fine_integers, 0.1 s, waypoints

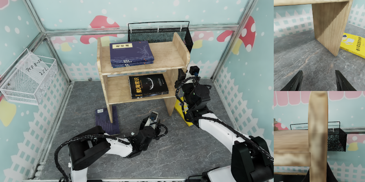R 443 -195 378, 95 15 28, 17 -99 -2, 14. L 312 -65 117, 89 -38 -24, -41 -91 -8, 54. Camera -133 17 877, 66 1 -75, 0 -100 -2
44331,-19485,37831,-17949,-1245,-23946,1409,31208,-6505,11695,22649,-5575,17948,5419

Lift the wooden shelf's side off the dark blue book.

44013,-20633,37846,-16943,-575,-24307,0,30326,-2093,14269,22865,-4711,18730,5511
